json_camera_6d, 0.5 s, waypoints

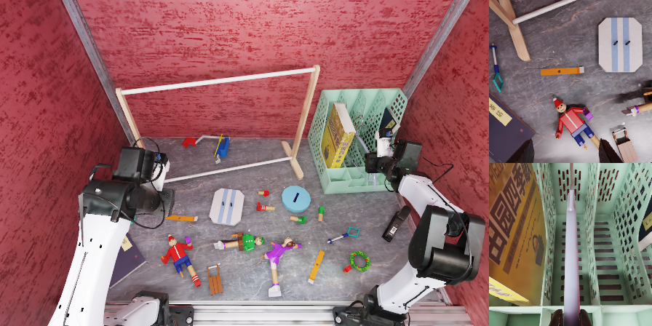R 452 -25 931, -6 -31 95, 100 -4 5, 10. L -218 102 683, 4 18 98, 99 12 -7, 50. Camera 890, 2 -63 -77
{"right": {"position": [0.452, -0.025, 0.931], "rotation": [-0.026, -0.951, -0.308, 0.998, -0.043, 0.049], "gripper": 0.010}, "left": {"position": [-0.218, 0.102, 0.683], "rotation": [0.134, -0.975, 0.177, 0.990, 0.124, -0.067], "gripper": 0.050}}

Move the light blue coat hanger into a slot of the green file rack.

{"right": {"position": [0.452, -0.021, 0.932], "rotation": [-0.018, -0.956, -0.293, 0.998, -0.036, 0.057], "gripper": 0.030}, "left": {"position": [-0.218, 0.102, 0.683], "rotation": [0.134, -0.975, 0.178, 0.990, 0.124, -0.067], "gripper": 0.050}}
